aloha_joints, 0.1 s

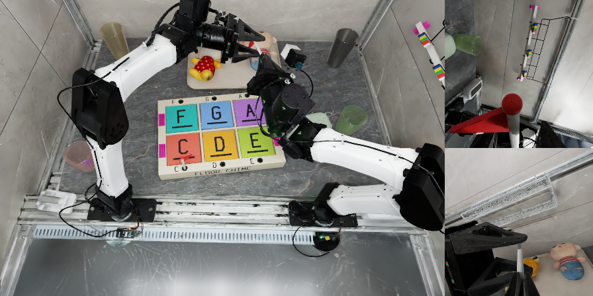R joints 51 66 37 39 41 16, 312 -97 338, 98 16 12, 20 -90 -39, 6. L joints -31 109 98 -11 59 -81, 362 -82 336, -4 -98 -18, 17 -19 97, 37. Camera -197 -1 840, 45 1 -89, 2 -100 1
[-0.549, 1.905, 1.717, -0.187, 1.036, -1.415, 0.41, 0.896, 1.146, 0.643, 0.678, 0.717, 0.283, 0.07]

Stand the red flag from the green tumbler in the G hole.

[-0.554, 1.907, 1.721, -0.199, 1.020, -1.413, 0.41, 0.896, 1.146, 0.643, 0.678, 0.717, 0.283, 0.00]
